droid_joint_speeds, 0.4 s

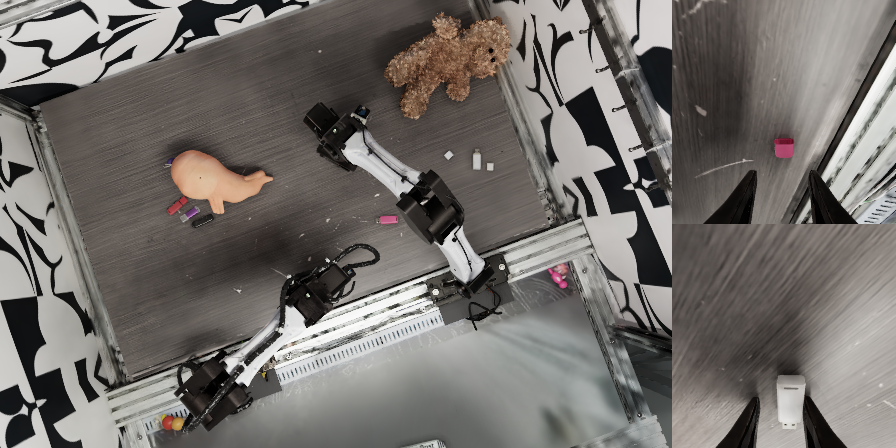R joints 25 130 102 -60 -1 74, 394 -115 14, 1 3 -100, -75 -66 -3, 32. L joints -67 91 56 -53 -1 10, 98 66 47, 0 1 -100, -97 -23 0, 41. Camera 172 -28 1389, 5 -1 -100, -34 -94 0

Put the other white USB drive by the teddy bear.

[0.00, 0.01, 0.01, -0.02, 0.00, 0.00, 0.89, 0.00, 0.00, 0.01, 0.00, 0.00, 0.00, 0.54]
